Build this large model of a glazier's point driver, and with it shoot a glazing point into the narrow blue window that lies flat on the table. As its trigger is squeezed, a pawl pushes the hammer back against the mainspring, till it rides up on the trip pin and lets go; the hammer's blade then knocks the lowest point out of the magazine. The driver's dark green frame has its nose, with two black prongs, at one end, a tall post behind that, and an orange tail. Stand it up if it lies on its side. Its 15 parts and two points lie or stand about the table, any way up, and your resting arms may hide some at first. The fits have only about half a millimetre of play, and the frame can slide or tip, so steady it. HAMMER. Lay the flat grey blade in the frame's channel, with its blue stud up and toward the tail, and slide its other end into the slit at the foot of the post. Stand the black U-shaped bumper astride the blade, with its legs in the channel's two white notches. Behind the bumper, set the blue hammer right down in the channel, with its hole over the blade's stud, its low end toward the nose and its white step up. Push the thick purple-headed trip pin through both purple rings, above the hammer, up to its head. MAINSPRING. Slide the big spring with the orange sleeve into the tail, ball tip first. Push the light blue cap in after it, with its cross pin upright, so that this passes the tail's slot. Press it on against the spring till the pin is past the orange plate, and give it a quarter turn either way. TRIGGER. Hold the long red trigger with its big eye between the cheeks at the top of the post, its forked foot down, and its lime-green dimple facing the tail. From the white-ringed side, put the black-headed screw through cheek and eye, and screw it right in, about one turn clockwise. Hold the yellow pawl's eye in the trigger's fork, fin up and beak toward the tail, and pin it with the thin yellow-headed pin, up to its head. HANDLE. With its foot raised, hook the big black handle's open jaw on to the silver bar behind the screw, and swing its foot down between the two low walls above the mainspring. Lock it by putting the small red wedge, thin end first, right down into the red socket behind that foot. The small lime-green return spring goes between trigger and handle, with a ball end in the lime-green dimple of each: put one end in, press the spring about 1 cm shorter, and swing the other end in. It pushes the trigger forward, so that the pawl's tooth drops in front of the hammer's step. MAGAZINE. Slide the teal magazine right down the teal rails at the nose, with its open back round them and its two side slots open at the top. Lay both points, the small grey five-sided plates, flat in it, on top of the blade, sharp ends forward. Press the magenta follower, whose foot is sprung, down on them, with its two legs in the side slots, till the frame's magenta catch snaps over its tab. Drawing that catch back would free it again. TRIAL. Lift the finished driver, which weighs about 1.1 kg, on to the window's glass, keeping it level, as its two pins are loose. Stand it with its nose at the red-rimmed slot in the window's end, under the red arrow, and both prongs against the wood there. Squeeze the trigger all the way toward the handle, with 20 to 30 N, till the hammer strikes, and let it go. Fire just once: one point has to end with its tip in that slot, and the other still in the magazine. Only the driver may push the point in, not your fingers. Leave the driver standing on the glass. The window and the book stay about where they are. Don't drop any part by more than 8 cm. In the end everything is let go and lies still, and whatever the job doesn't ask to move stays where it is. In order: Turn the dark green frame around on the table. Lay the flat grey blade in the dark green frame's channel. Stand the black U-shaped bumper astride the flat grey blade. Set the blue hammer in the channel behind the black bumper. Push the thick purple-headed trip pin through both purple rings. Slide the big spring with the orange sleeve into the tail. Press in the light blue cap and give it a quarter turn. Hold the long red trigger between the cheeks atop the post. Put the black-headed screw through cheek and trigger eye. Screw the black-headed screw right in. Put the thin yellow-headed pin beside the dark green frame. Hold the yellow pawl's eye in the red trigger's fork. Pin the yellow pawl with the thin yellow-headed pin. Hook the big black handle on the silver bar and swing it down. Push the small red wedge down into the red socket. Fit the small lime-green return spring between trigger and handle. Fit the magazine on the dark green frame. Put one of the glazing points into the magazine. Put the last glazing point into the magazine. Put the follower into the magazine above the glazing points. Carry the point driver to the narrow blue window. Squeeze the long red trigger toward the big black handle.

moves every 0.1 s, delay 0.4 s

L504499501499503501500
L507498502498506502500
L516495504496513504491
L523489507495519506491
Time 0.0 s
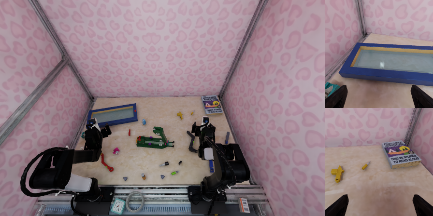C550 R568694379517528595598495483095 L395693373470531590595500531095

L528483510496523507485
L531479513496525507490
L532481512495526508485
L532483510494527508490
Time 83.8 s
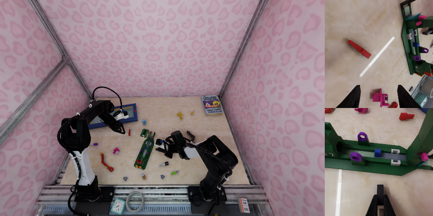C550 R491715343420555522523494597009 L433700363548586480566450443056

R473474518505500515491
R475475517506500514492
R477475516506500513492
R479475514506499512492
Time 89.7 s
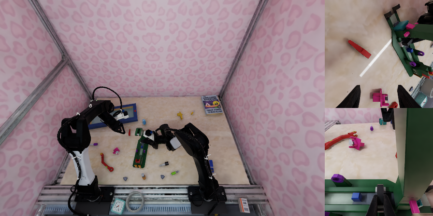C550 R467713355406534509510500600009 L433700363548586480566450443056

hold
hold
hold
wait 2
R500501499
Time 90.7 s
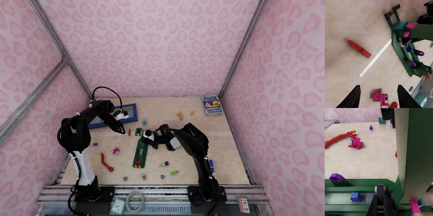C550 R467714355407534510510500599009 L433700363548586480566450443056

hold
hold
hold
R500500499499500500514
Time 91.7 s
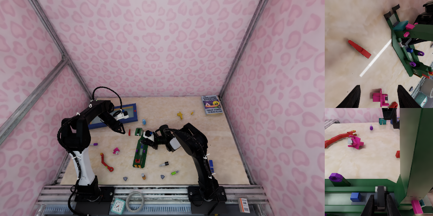C550 R467714355406533510510498599016 L433700363548586480566450443056

hold
hold
hold
hold
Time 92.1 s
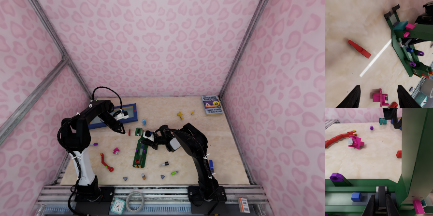C550 R467714355406533510510499599016 L433700363548586480566450443056

R506499502
R511498502
R518495500
R525492498
R532487495497503497500
R533480491495505496500
R534472488494508494507
R536471489492511492507
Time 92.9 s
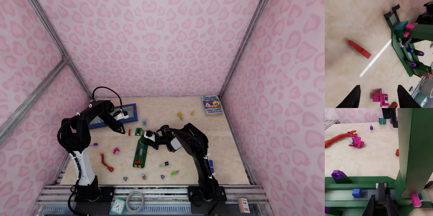C550 R471715355407534511512500599016 L433700363548586480566450443056

R528482493492510493500
R532492492488512491505
R537499489485514488505
R531501490487511490500
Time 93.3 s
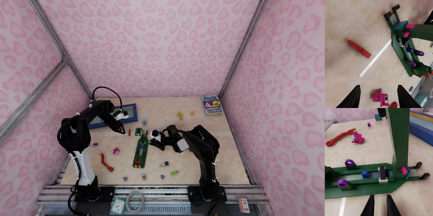C550 R482708351410540516519505598022 L433700363548586480566450443056

R533498490488512490506
R537503488486514489506
R546505484483517487507
R549502484482518486505
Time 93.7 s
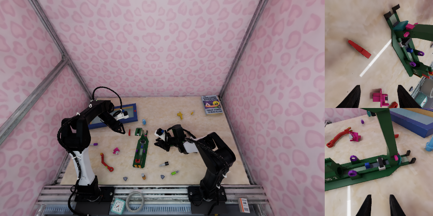C550 R491704349416549523532512594027 L433700363548586480566450443056

R549503483482518486500
R549507479480518485500
R550507477480518485500
R550506477479518485500
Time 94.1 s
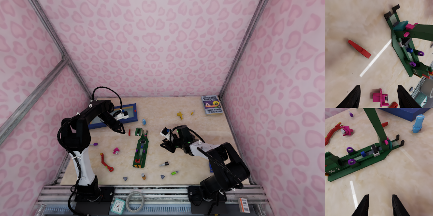C550 R503702347425559529547518586037 L433700363548586480566450443056

R535504483485513489500
R534501484486513490500
R537497484486514490500
R530494490490511492500
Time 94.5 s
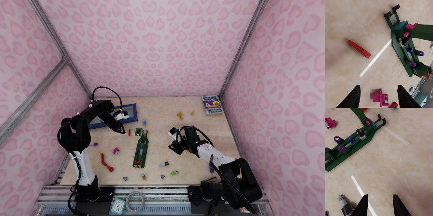C550 R518704342439573531565524572037 L433700363548586480566450443056

R532492489489511491500
R536494485487512490500
R530494488490510492500
R532493485489511491500
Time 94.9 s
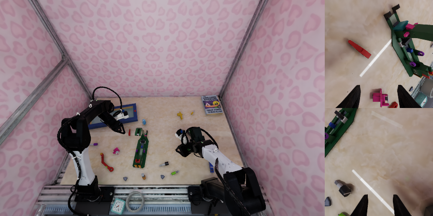C550 R528705338451582529577526558037 L433700363548586480566450443056

R535494482487512490500
R529493486490510492500
R532493485489511491500
R536493482487512490500
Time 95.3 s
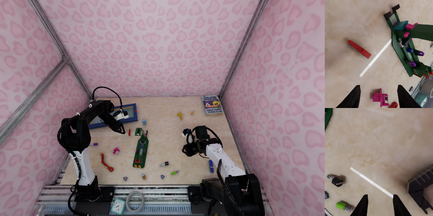C550 R537704335461589525585525546037 L433700363548586480566450443056

R530493486490510491500
R532494483488510490500
R535495480485511490500
R528495483488510492500
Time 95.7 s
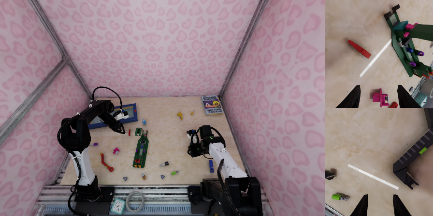C550 R546704333471593521592522533037 L433700363548586480566450443056

R531498482487510491500
R531501480486510491500
R529500483487510492500
R527501484489509492500
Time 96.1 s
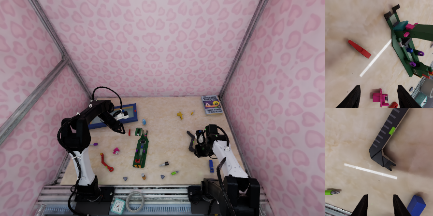C550 R558703330483598514598514516037 L433700363548586480566450443056

R523501485490507493500
R521501485490507494500
R518502486490506495500
R515500488492505496500
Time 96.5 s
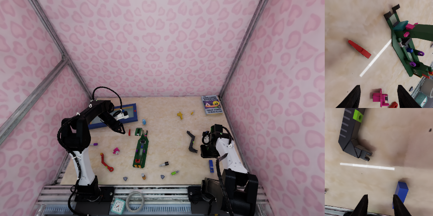C550 R565705327491599507599508506037 L433700363548586480566450443056

R510498490493503497500
R509497491494503498500
R508497491494503498500
R509498491494503498500
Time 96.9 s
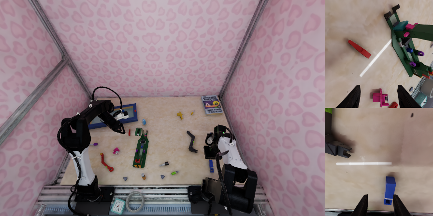C550 R572707324498600500600502497037 L433700363548586480566450443056

R509498491494503498500
R509498491494503498500
R506496493495502498500
R504495494496501499500
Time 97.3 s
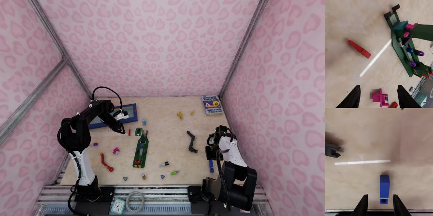C550 R574708323499600498600501494037 L433700363548586480566450443056

R502495495496500500500
R501495495497500500500
R501495495497500500500
R501495495497500500500
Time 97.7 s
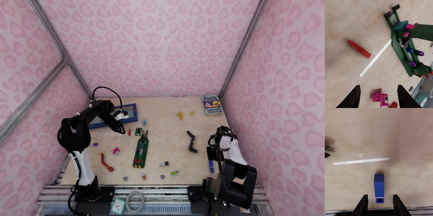C550 R576708322501600495600498492037 L433700363548586480566450443056

R501495495497500500500
R500497495
R499499495
R499500497
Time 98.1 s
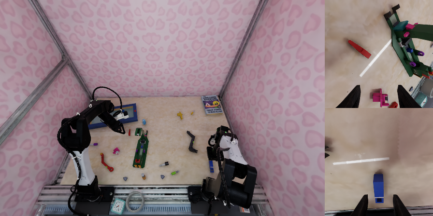C550 R577708322502600495600498491037 L433700363548586480566450443056

hold
hold
hold
hold
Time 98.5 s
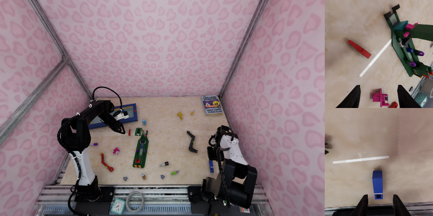C550 R577707321502600493600498491037 L433700363548586480566450443056

R499502501500499500500
R498504501500498501500
R497508501500497501500
R496512501500496501500
R496516501500497501500
R496519498
R496518498
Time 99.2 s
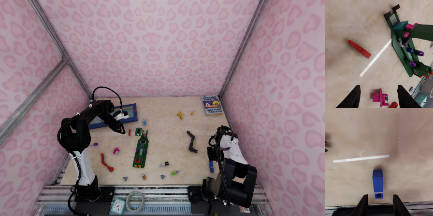C550 R577707321501600491600498491037 L433700363548586480566450443056

R496516499
R497514500
R497514500
R497512499
